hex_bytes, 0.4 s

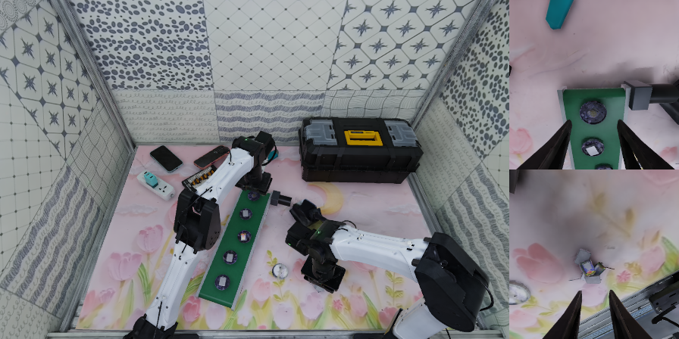R 195 841 267, 13 99 -9, 84 -16 -52, 34. L 1 808 572, 5 99 15, 94 1 -34, 59. Camera 887, 0 77 64, 100 0 0

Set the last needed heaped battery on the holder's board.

8077DC8A58008008009BE7F67EE8BA800800800520
